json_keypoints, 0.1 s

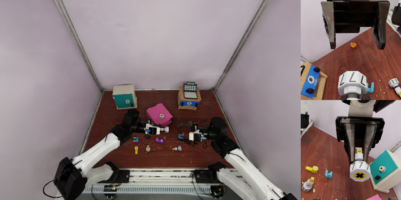R 167 -86 268, 12 99 -10, 83 -5 56, 66. L 190 6 262, 4 -97 -23, -84 9 -54, 16. Camera -112 59 873, 64 1 -77, 0 -100 -2
{"right": {"points": [152.1, -204.3, 280.0, 131.5, -83.9, 243.8, 202.7, -87.9, 291.5]}, "left": {"points": [185.5, 122.6, 290.0, 174.7, 7.7, 252.6, 205.3, 4.2, 272.2]}}

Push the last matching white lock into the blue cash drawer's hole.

{"right": {"points": [155.3, -203.9, 287.3, 140.8, -82.4, 251.5, 210.7, -89.9, 301.2]}, "left": {"points": [184.4, 123.6, 292.6, 180.5, 6.6, 264.4, 197.2, 5.0, 276.0]}}
